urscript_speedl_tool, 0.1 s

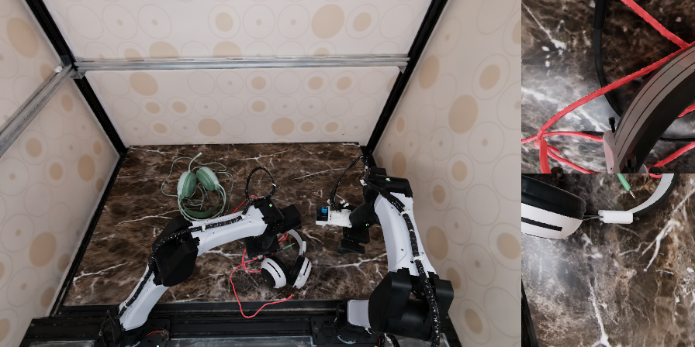R 234 703 348, -30 95 3, 15 1 99, 93. L -7 826 351, -15 99 6, 96 13 26, 44. Camera 880, 0 77 64, 100 0 0

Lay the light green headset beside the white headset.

speedl(in_tool([0.000, 0.000, 0.000, 0.00, 0.00, 0.00]), a=5) # right
rq_move(0) # right
speedl(in_tool([0.062, -0.077, -0.070, -0.03, 0.04, 0.86]), a=5) # left
rq_move(110) # left
